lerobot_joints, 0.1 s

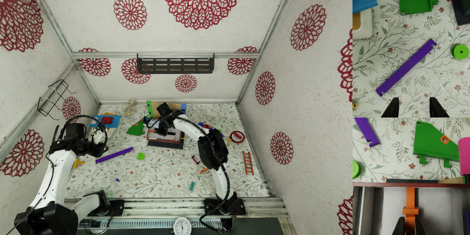R joints 37 121 103 -43 -19 -42, 389 57 133, 21 55 -81, 98 -13 16, 9. L joints 14 62 56 -60 17 30, 248 319 181, 46 -17 -87, -35 -94 0, 34. Camera -130 -64 879, 64 0 -77, -1 -100 0
{"right_j1.pos": 36.6, "right_j2.pos": 121.4, "right_j3.pos": 103.4, "right_j4.pos": -42.6, "right_j5.pos": -18.8, "right_j6.pos": -42.3, "right_grip.pos": 10, "left_j1.pos": 13.9, "left_j2.pos": 62.1, "left_j3.pos": 56.1, "left_j4.pos": -59.6, "left_j5.pos": 16.7, "left_j6.pos": 29.9, "left_grip.pos": 36}

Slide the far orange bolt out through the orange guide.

{"right_j1.pos": 36.6, "right_j2.pos": 121.4, "right_j3.pos": 103.4, "right_j4.pos": -42.7, "right_j5.pos": -18.7, "right_j6.pos": -42.3, "right_grip.pos": 0, "left_j1.pos": 13.9, "left_j2.pos": 62.1, "left_j3.pos": 56.1, "left_j4.pos": -59.6, "left_j5.pos": 16.7, "left_j6.pos": 29.9, "left_grip.pos": 37}
